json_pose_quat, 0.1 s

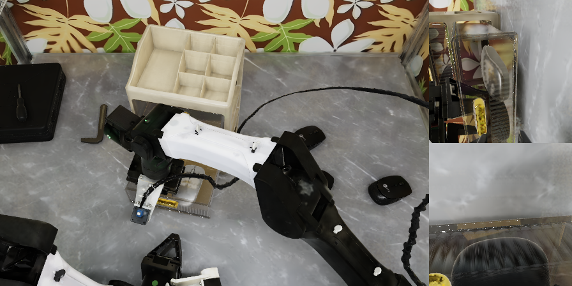R 277 133 44, 13 13 -98, 22 96 15, 62. L 139 84 56, 94 -23 -25, -24 7 -97, 21. Camera -125 4 779, 57 0 -82, 0 -100 0
{"right": {"position": [0.277, 0.133, 0.044], "rotation": [0.055, 0.114, 0.989, 0.071], "gripper": 0.062}, "left": {"position": [0.139, 0.084, 0.056], "rotation": [0.381, -0.483, 0.626, -0.480], "gripper": 0.021}}

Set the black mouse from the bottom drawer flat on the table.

{"right": {"position": [0.283, 0.121, 0.038], "rotation": [0.076, 0.106, 0.991, 0.033]}, "left": {"rotation": [0.380, -0.483, 0.626, -0.480]}}
